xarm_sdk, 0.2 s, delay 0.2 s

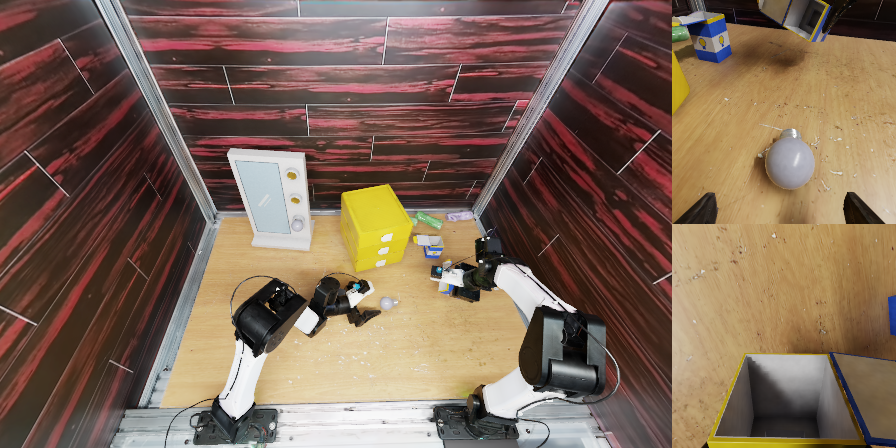R 345 -328 93, 31 15 -94, 92 -28 26, 49. L 319 -69 50, 25 -92 -30, -96 -27 2, 76. Camera -76 60 882, 66 -2 -75, -2 -100 1
right.set_servo_cartesian([345.5, -328.1, 92.7, 164.6, -13.2, 76.5])
right.set_gripper_position(479)
left.set_servo_cartesian([319.4, -68.8, 49.6, 175.9, -72.7, -70.6])
left.set_gripper_position(739)

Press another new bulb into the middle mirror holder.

right.set_servo_cartesian([391.0, -356.2, 96.8, 156.0, -32.6, 66.8])
right.set_gripper_position(454)
left.set_servo_cartesian([314.3, -76.6, 46.2, 179.1, -73.7, -75.9])
left.set_gripper_position(738)
